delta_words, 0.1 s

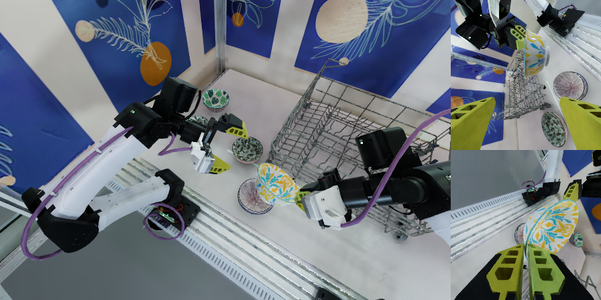R 169 452 179, -70 70 14, -32 -48 81, 4. L 25 424 294, 90 36 -24, -43 84 -34, 93. Camera 708, 0 82 58, 100 0 0

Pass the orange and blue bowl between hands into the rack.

R right 0 tipaway 0 close 4 L right 1 near 17 cw 5 tipright 1
